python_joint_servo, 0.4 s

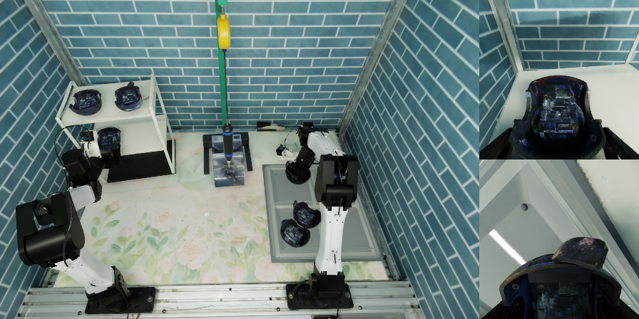R joints -2 131 107 -63 -4 -54, 453 -308 40, 4 7 -100, 79 -61 -1, 76. L joints 21 96 48 36 18 4, 474 426 201, 98 4 -20, 4 -100 0, 89. Camera -148 -47 896, 62 -2 -78, -2 -100 1
right.servo_j([-0.032, 2.286, 1.870, -1.105, -0.070, -0.949])
right.gripper.move(0.076)
left.servo_j([0.359, 1.679, 0.844, 0.625, 0.314, 0.066])
left.gripper.move(0.089)

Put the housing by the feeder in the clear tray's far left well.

right.servo_j([-0.032, 2.283, 1.844, -1.084, -0.070, -0.955])
right.gripper.move(0.064)
left.servo_j([0.355, 1.705, 0.874, 0.643, 0.308, 0.058])
left.gripper.move(0.090)
